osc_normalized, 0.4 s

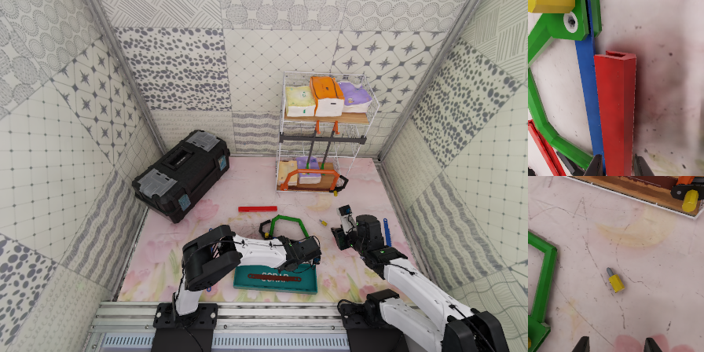R 273 -230 98, 71 22 -67, 32 -95 2, 39. L 218 -32 37, 54 -5 -84, -82 19 -54, 24. Camera -119 62 894, 63 -1 -78, 0 -100 1

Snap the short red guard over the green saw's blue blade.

[0.000, 0.000, 0.000, 0.000, 0.000, 0.000, 0.14, 0.069, -0.023, 0.100, 0.071, 0.446, 0.012, 0.50]
